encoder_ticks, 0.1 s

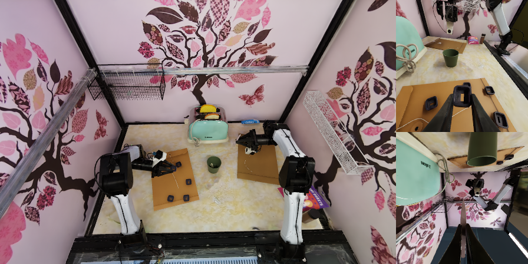R joints 1 137 124 -76 -80 92, 463 -129 212, -2 98 -17, -100 -1 2, 9. L joints 13 117 72 -73 72 113, 325 217 122, 7 -96 -28, -99 -11 10, 30. Camera -85 39 907, 65 5 -76, 8 -100 0
2062,3609,3460,1178,1134,3090,9,2200,3383,2872,1214,2870,3335,30

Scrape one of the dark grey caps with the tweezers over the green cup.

2062,3609,3460,1178,1134,3090,0,2266,3377,2802,1289,2823,3350,20
